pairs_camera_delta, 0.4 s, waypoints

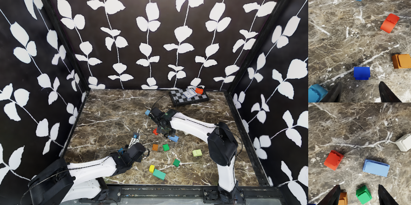R 76 170 901, 10 35 93, 96 20 -18, 58. L -100 264 863, 13 -6 99, 98 18 -12, 58. Camera 898, 1 -64 -77

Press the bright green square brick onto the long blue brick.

R: position x=-14 y=+51 z=-33 rotation rx=+1.6 ry=-23.0 rz=-23.9 grip=-1 | L: position x=+0 y=-1 z=+0 rotation rx=-0.1 ry=-0.2 rz=-0.7
